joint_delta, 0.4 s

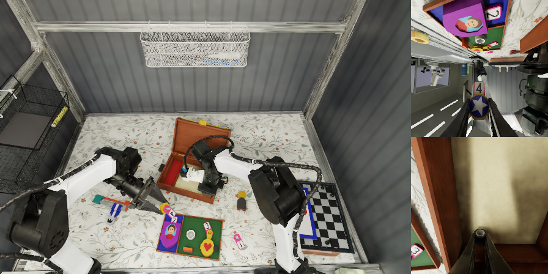R joints 35 116 79 -46 -6 -35, 312 -57 25, 4 16 -99, 95 -32 -1, 17. L joints -19 95 65 -74 62 -75, 185 84 164, -40 -79 -46, 90 -44 -3, 33. Camera -122 -49 882, 63 -1 -77, -2 -100 0

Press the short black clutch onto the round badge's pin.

R550389530399584498483 L500500500500500500467
